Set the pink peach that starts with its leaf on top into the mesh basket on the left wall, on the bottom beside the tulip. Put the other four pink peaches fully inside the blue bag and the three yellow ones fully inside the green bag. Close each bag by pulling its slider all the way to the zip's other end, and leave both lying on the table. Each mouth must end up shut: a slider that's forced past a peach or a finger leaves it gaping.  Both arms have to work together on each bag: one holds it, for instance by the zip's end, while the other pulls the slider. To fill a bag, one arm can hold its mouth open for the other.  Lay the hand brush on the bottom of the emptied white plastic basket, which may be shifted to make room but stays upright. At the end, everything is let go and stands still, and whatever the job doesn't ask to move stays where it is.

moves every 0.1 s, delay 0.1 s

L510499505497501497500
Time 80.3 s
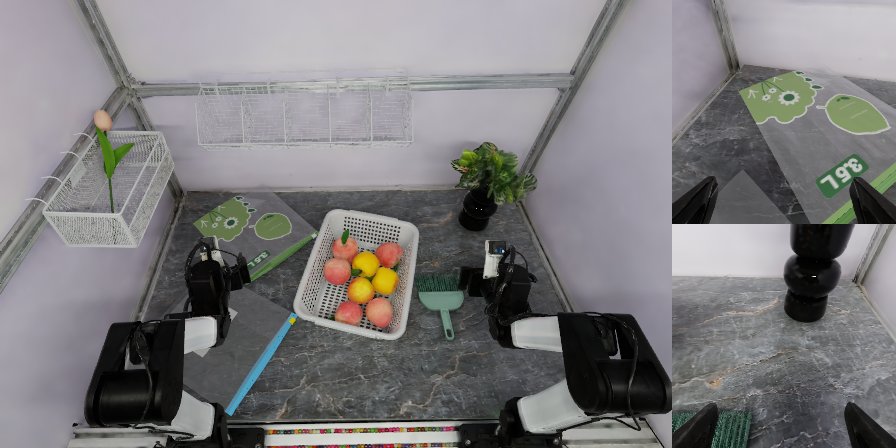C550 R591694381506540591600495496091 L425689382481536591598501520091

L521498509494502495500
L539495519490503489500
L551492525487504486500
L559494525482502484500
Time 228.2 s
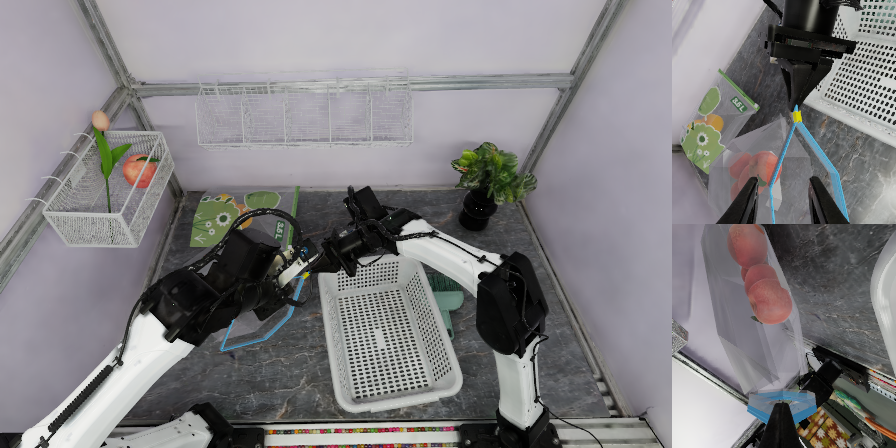C550 R484667361415550483551569449002 L477646344524572565553547429033

R528464518498513497499 L544479537525511504500
R528461519499513497499 L539484534521511503500
R529460518499514498499 L535490529518510504500
R527463516499513498499 L522489521513506502500
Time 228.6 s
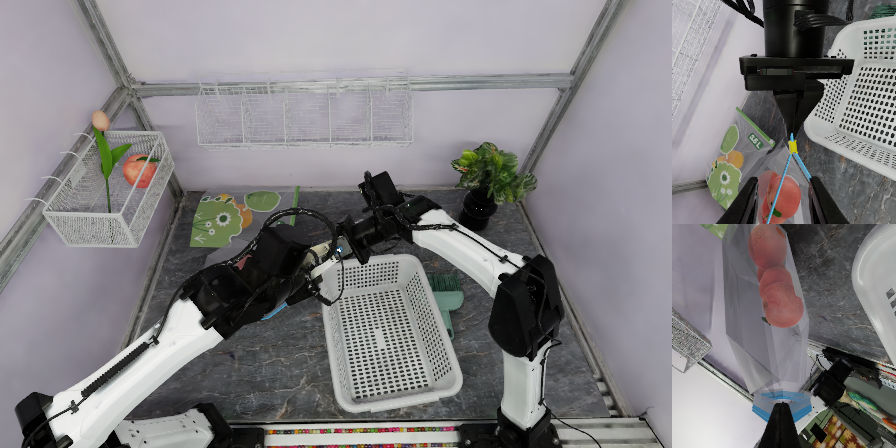C550 R491658366415552491547567442002 L489644352531561573542560432033

R525467514499512498499 L512489514510503501500
R518476511499508498499 L505490510507500500500
R513483508500506498499 L502493507505499501500
R509489504500504499499 L501495506504499501500
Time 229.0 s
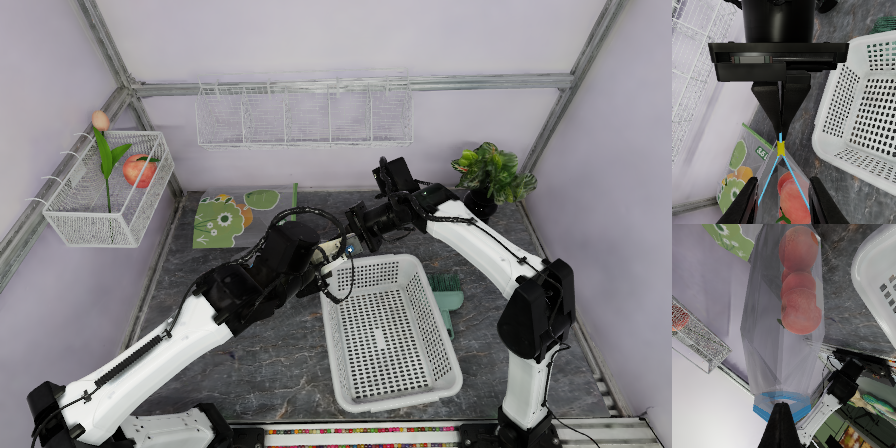C550 R495652369415553497543565438002 L492642354534557575540564434033

R507491503501503499499 L501496506504499501500
R507490504 L501497505503499501500
R507490504 L501499504
R506490504
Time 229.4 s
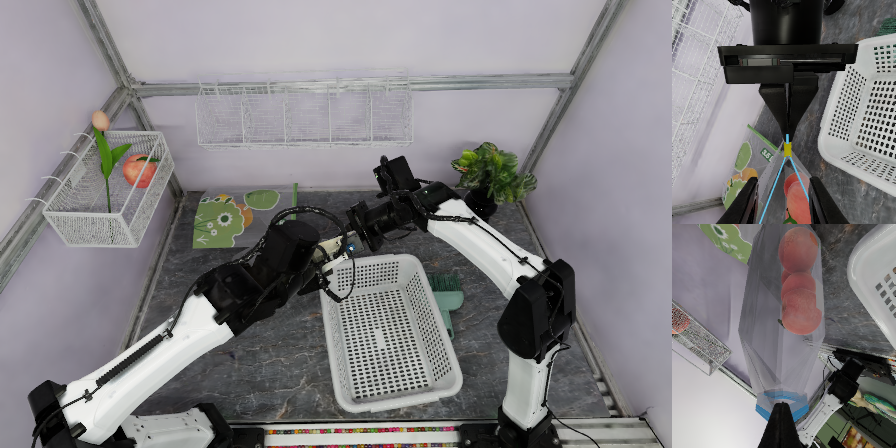C550 R496653369416554497543564437002 L492641356533554577539566436033

R505491503
R503493501
R500496500
hold
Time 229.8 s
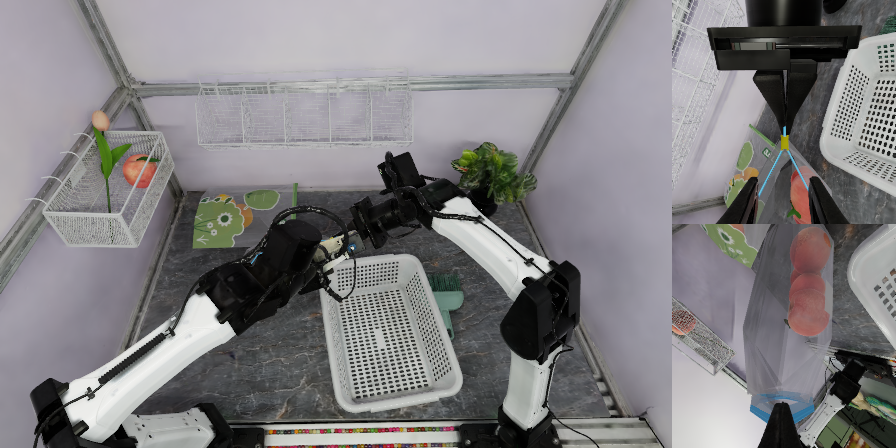C550 R497650370416554499542565437002 L492641356533554577539567437033

hold
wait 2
L502505506
L504509512
L506512516
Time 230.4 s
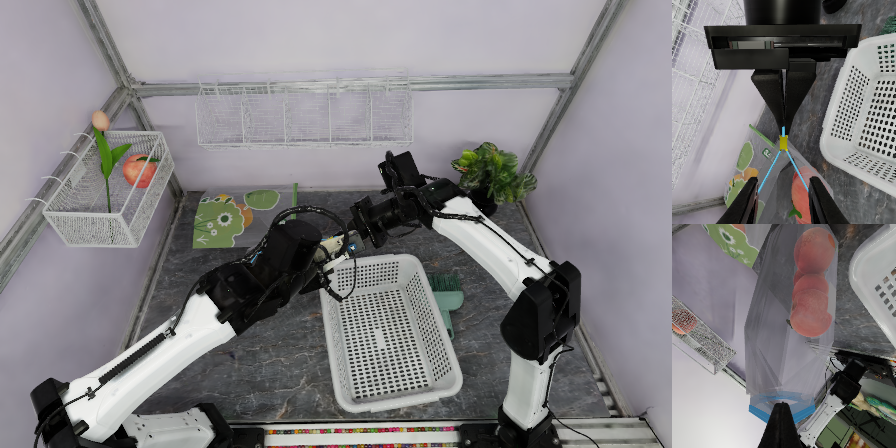C550 R497650370416554500542565437002 L493641357533554578539567437033

L506513518
L505509516
L505505514
L506504513
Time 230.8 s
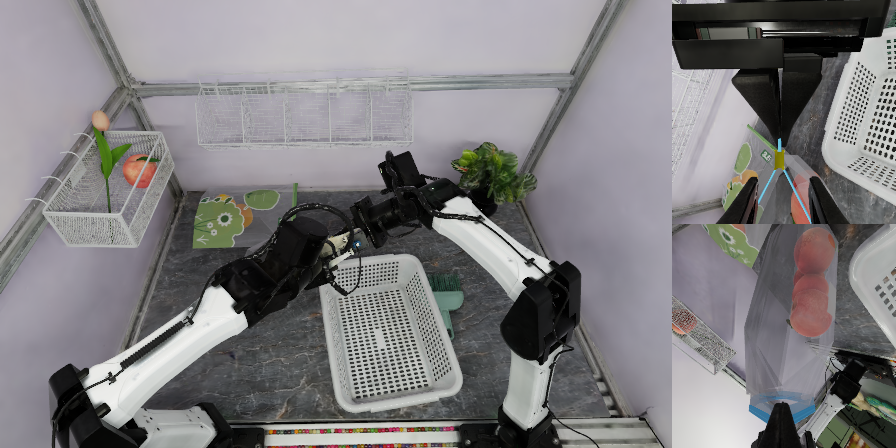C550 R497650370416554500542565437002 L494646362531555578539567437033

L506505513
L505507513
L505507512
L503505509
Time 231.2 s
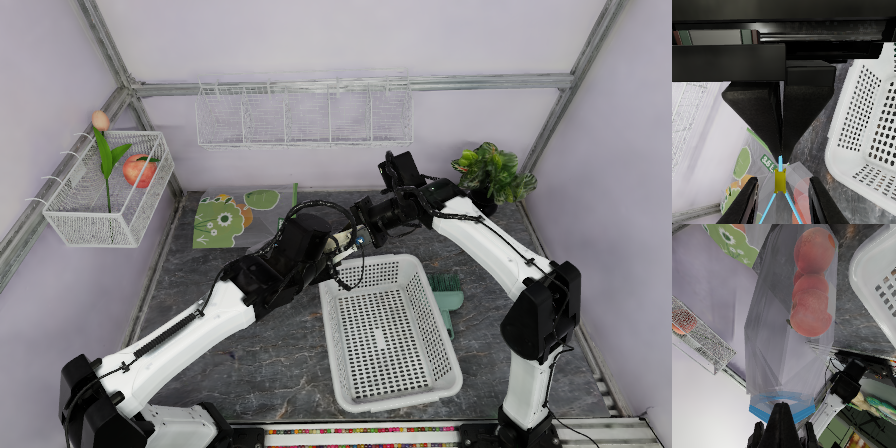C550 R497650370416554500542565437002 L496648365531555578539567437033

L502502506
L501500503
L500500502
L500501502
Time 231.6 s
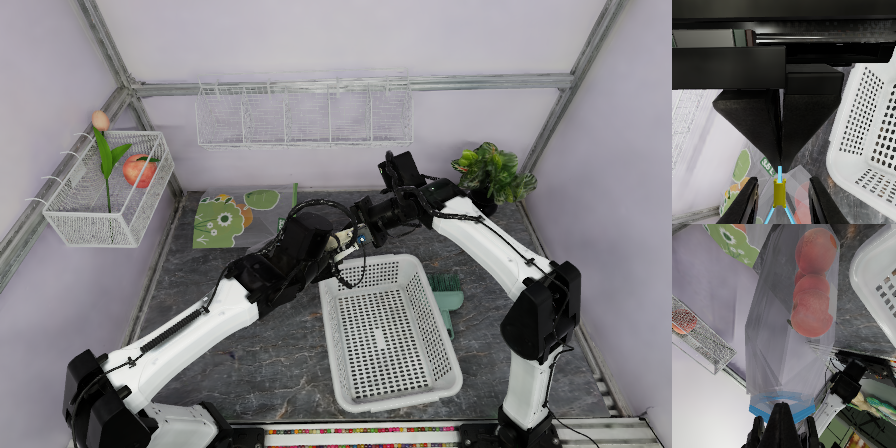C550 R497650370416554500542566437002 L496648366532554578539567437033

L500501502
hold
hold
hold
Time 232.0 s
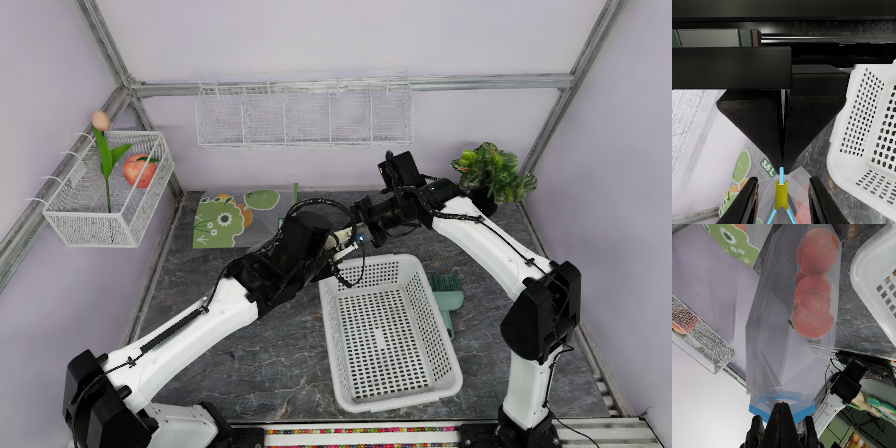C550 R497650370416554500542566437002 L496648366533554578539567437033

hold
hold
hold
hold
L499500501500500500466
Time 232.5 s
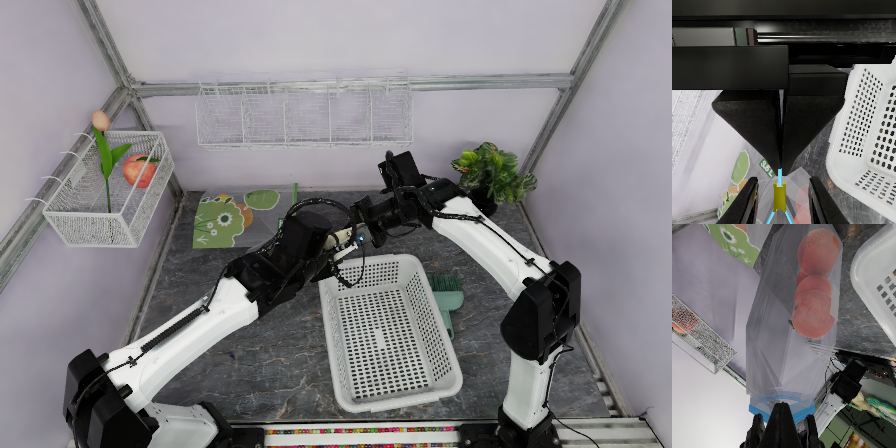C550 R497650370416554500542566437002 L496648366533554577539567437033

L499499501500500500466
L499501499499500500487
L499501499499500500494
L499501499499500500494
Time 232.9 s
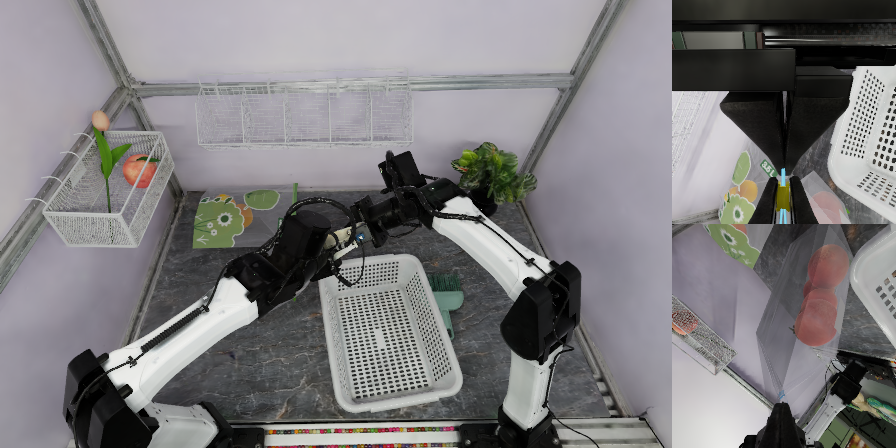C550 R497650370416554500542566437002 L496648367533554578540567437007

L499501499499500500494
L490501493
L481501487
L469502478
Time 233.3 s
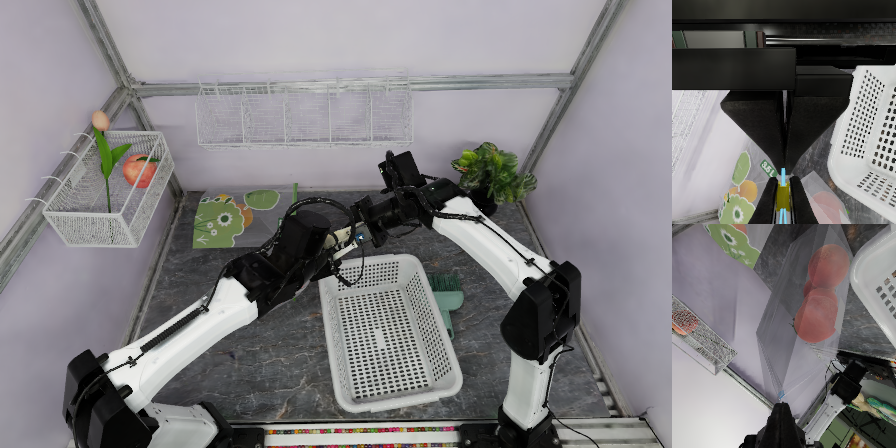C550 R497650370416554500542566437002 L496648366533553578540567437007

L460501473
L456501470
L455501470
L456501469
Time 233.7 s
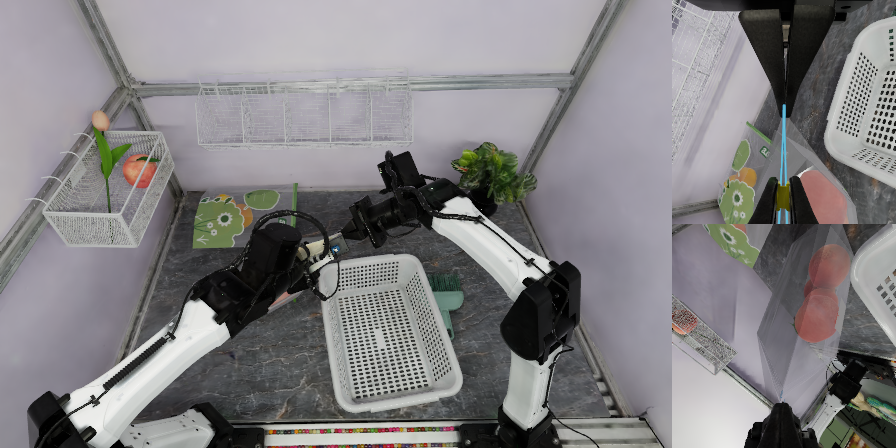C550 R497650370416554500542565437002 L483648358535553577540566437007

L456501469
L456501469
L457501469
L457501469
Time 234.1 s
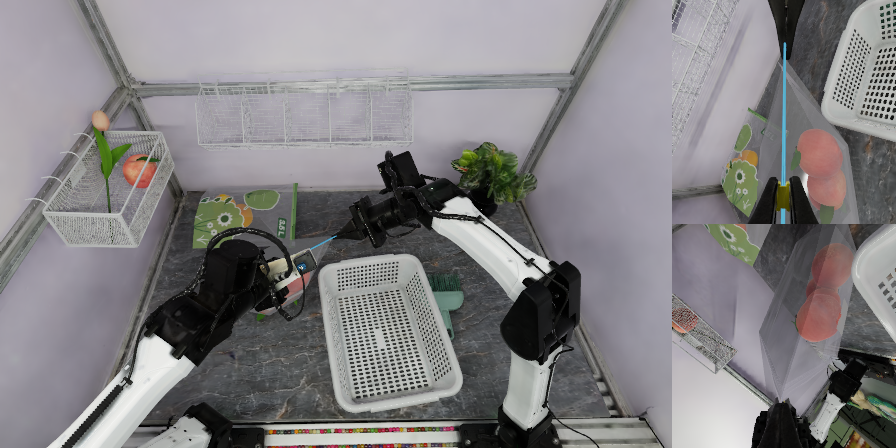C550 R497650370415553499542565437001 L469647349535553577540566436007

R501502501 L458501470
R501502501 L458501470
R501502501 L460501470
R501502501 L467501474
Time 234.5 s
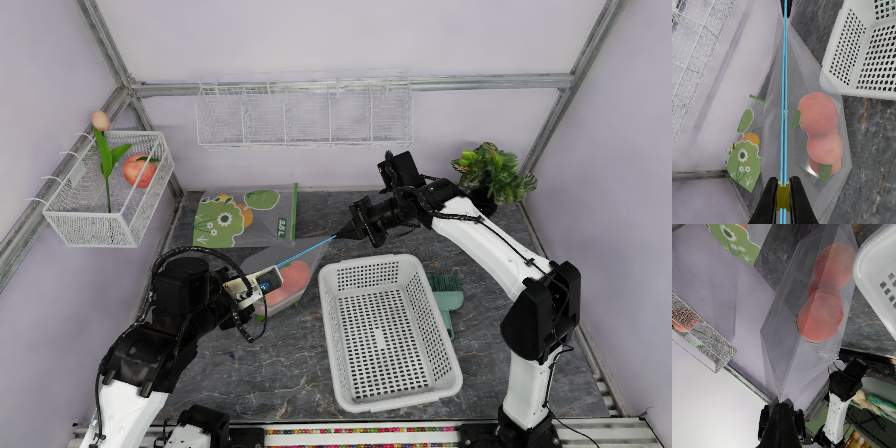C550 R496649370415553499542566437001 L457647341535553577540566436007

R502503501 L474499478
R502503501 L481499483
R502502500 L484497484
R502501500 L490497489
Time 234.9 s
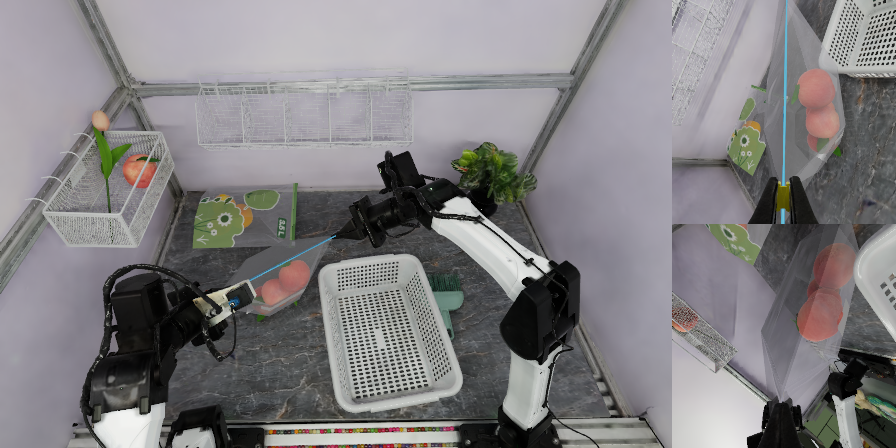C550 R496650370415553499542566437001 L448647335535553577541566437007

R502501500 L496497492
R502502500 L500497495
R502502501 L499497496
R502502501 L499497497
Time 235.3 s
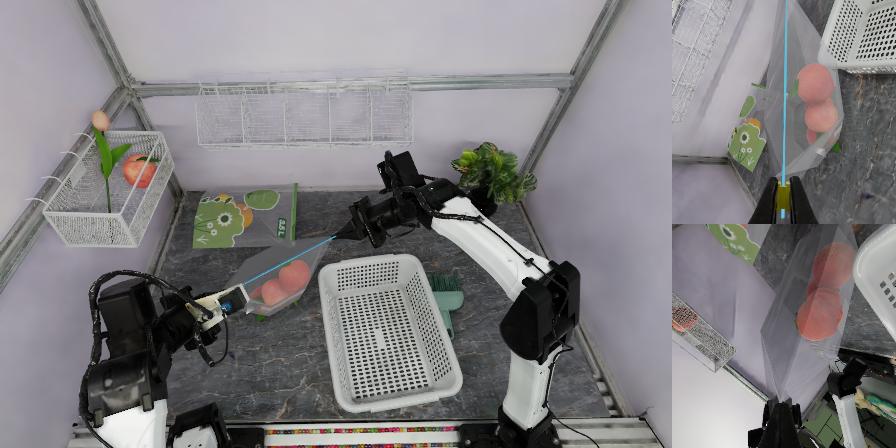C550 R496650370415553499542566437001 L446648334535553577541566437007

R501501501 L499497497
R501501502 L499497497
R501501502 L499496498
R501500503 L498497499
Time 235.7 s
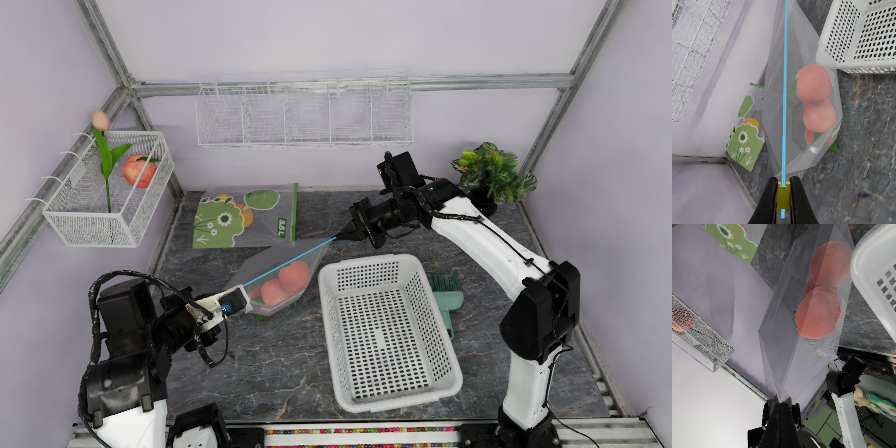C550 R497650369415553498543565437001 L446648333535553577541565436007

R501500504 L498497500
R501501504 L498497500
R501500504 L499498500
R501500503 L499498501
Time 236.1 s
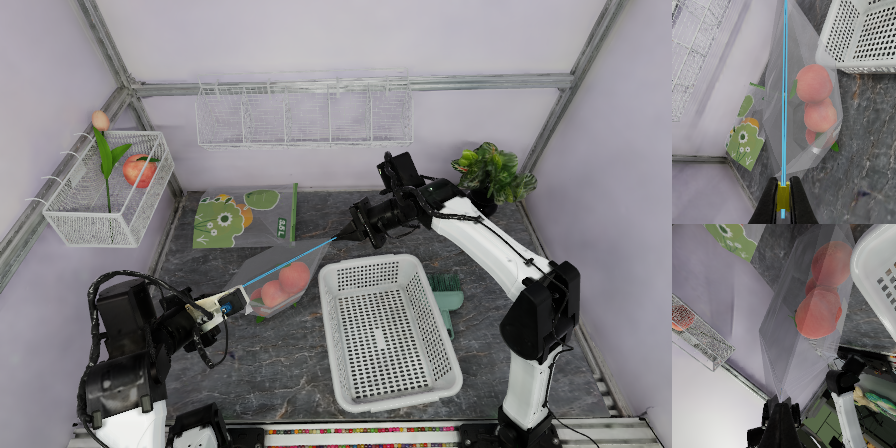C550 R496650369415553497543565437001 L446647333535554577541565436007

R501500503 L499498501
R501501504 L499498501
R501501503 L500498501
R501501503 L500498501
R501501503 L499498501
R501501503
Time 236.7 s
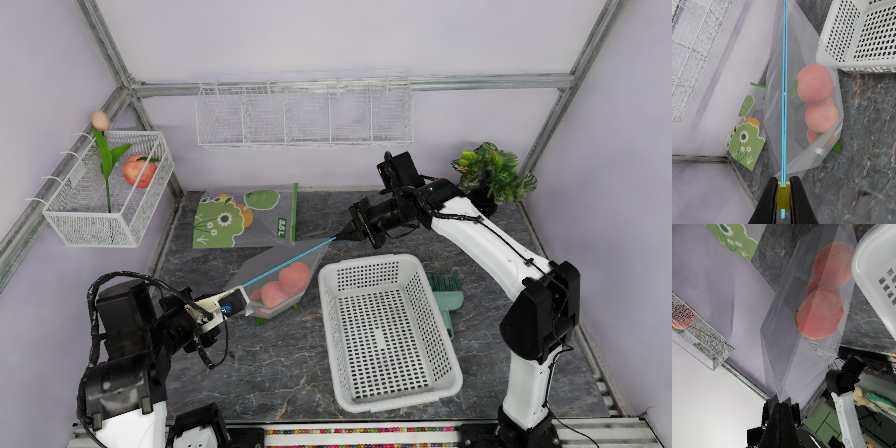C550 R496650369415553497543566438001 L446647333535553577540566436007

R501501503
R501501503
R501501503500501499540
R501502502500501499540
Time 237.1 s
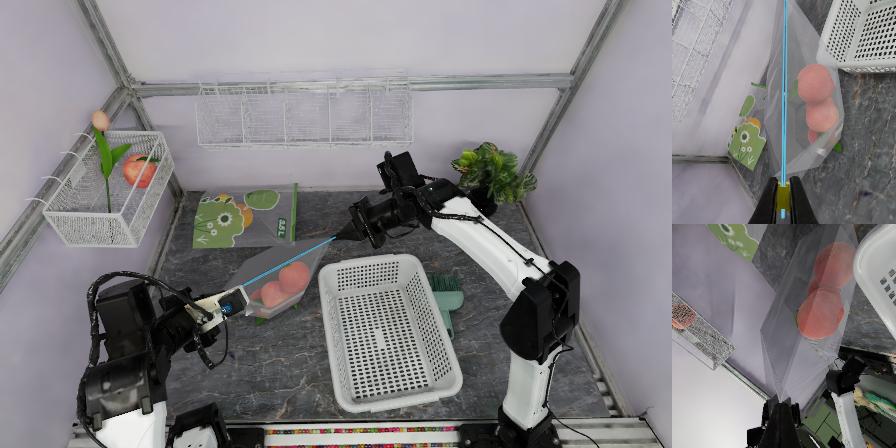C550 R497650369415553498543566438008 L446647333534553577540566437007

R500500499498500500531
R493497490497497503507 L505500500
R491496487496496504500 L505500500
R491496487496496504500 L504500500
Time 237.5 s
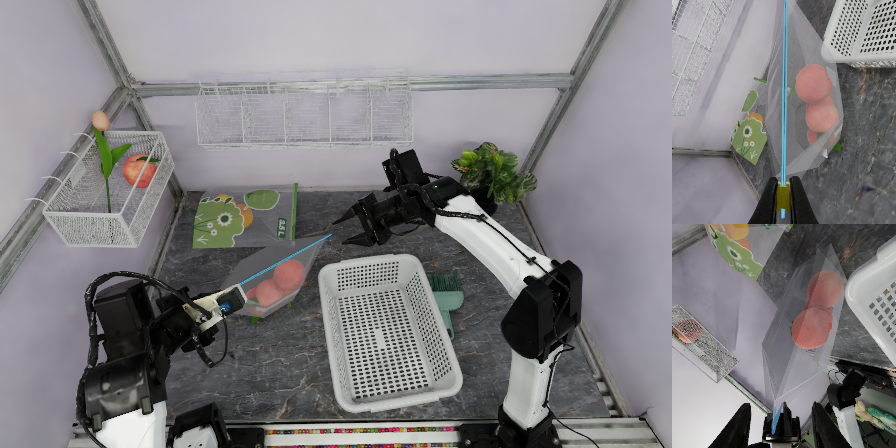C550 R499651373417556504541567438045 L444647333531554578541567438007

R492497488496496503500 L504500500
R495498491496497502500 L504500500
R508493495497499501500 L503500500
R520488498 L502500500
